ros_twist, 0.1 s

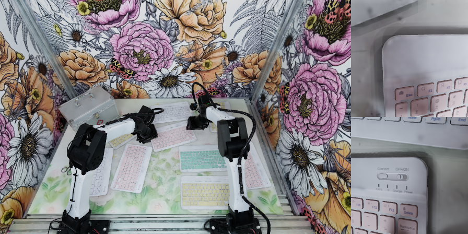R 500 -157 21, 23 42 -88, 29 -89 -35, 40. L 431 55 21, 26 -27 -93, 29 -89 34, 41. Camera -147 -66 877, 65 0 -76, -1 -100 0

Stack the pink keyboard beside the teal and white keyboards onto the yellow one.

right_twist: {linear: {x: -0.003, y: 0.016, z: -0.002}, angular: {x: 0.00, y: 0.00, z: 0.04}}
right_gripper: {position: 0.040}
left_twist: {linear: {x: 0.000, y: 0.000, z: 0.000}, angular: {x: 0.00, y: 0.00, z: 0.00}}
left_gripper: {position: 0.040}
